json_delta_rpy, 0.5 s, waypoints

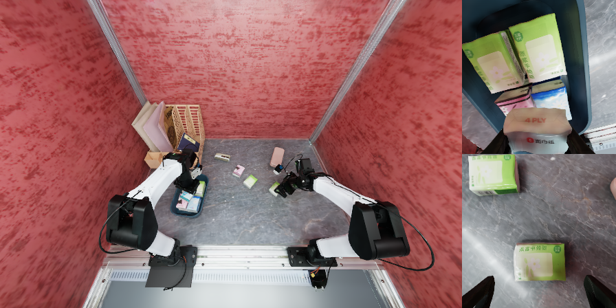R 318 -223 76, 33 35 -88, 71 -71 -1, 89. L 263 259 118, -3 2 -100, -40 -92 0, 45. Camera -50 58 797, 63 -1 -77, 0 -100 1

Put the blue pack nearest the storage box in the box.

{"right": {"position": {"x": 0.0, "y": 0.0, "z": 0.3}, "grip": 1.00}, "left": {"position": {"x": -10.6, "y": 30.1, "z": 6.6}, "rotation": {"roll": -0.4, "pitch": -1.6, "yaw": 14.1}, "grip": 0.47}}
